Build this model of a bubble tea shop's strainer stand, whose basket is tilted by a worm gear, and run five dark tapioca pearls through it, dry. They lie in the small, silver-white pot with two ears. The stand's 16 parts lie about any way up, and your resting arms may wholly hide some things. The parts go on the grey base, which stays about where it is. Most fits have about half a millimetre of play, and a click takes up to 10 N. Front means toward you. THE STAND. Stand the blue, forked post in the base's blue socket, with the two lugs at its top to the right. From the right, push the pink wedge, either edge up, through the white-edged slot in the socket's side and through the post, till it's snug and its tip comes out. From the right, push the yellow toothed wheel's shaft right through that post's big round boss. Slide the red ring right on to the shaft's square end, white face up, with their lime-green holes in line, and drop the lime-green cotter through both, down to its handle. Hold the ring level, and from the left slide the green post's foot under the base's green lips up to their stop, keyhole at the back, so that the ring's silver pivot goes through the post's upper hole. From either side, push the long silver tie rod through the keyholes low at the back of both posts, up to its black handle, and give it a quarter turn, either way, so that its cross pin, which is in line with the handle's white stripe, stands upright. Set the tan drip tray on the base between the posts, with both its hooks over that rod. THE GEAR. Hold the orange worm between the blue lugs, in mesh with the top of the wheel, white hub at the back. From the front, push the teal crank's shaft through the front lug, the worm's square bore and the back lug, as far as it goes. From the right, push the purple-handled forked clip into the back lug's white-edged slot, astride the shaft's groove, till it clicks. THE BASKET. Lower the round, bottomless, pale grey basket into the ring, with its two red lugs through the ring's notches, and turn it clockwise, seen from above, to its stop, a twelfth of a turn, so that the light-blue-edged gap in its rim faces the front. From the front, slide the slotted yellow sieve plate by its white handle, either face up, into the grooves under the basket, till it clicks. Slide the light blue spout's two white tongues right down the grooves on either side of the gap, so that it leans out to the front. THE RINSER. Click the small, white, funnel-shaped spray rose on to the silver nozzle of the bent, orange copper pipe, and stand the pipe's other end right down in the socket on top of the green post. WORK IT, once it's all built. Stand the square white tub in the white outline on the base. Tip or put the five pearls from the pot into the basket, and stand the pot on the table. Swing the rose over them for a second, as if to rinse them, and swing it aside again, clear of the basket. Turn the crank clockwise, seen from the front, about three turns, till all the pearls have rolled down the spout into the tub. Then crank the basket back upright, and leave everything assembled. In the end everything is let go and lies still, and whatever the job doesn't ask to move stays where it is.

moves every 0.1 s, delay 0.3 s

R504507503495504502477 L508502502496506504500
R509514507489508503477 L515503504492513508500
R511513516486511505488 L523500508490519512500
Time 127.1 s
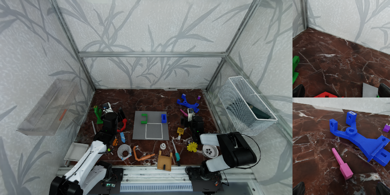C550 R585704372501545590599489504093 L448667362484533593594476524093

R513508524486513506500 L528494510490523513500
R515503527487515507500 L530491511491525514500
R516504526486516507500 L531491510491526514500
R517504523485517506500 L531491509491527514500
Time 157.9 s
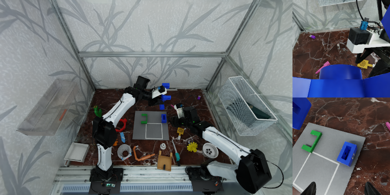C550 R550685356457568560589523538064 L532652370588548506501511401036

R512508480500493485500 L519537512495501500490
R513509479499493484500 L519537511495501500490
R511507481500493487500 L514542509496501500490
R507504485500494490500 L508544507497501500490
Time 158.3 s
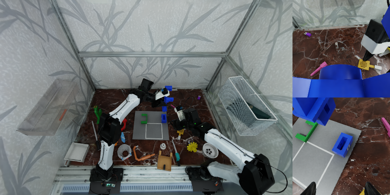C550 R553686352461571558590514542064 L537660372587549503499507400036

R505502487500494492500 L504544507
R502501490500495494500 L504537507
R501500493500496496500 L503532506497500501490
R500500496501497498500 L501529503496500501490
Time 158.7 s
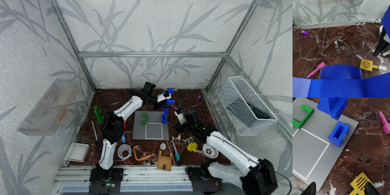C550 R556688347468576556588503547064 L541670374587549501498506400036

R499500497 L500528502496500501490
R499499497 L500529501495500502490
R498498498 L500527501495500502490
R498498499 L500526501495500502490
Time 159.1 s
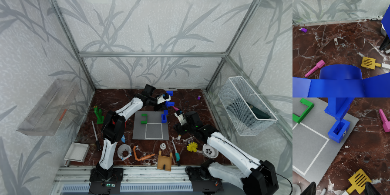C550 R557688345469577555587500549064 L541675374587548501498506400036

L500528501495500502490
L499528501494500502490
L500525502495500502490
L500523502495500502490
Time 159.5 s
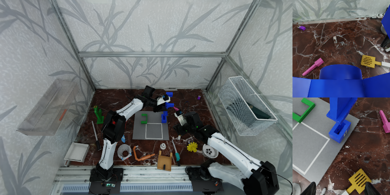C550 R557688345468577556586499550064 L541678374587549501498505400036

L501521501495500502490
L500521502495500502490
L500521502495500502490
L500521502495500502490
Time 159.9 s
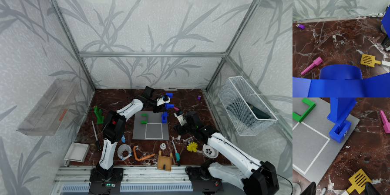C550 R557688345468577556586499551064 L541679374587549500498505400036

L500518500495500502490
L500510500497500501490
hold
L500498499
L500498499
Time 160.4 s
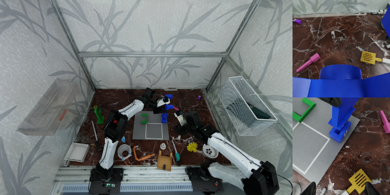C550 R557688345468577556586499551064 L541684374586551499498501400036

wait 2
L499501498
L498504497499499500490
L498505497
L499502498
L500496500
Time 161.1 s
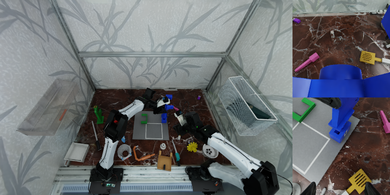C550 R557688345468577556586499551064 L541685374586551498498501400036

L499496501
L499495501
L499495500
L500495500
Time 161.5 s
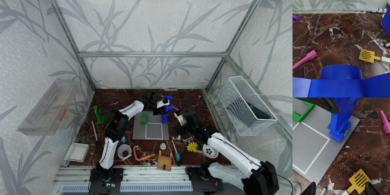C550 R557688345468577556586499551064 L541687373586551498498498400036

L500495500
L499495500
L499495500
L499495500
L500495500
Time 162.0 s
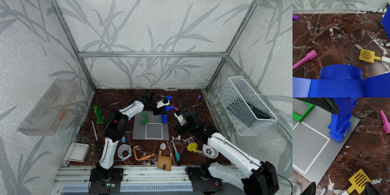C550 R557688345468577556586499551064 L541688373586551498498499400036

L500495500
L500496500
L499497500
hold
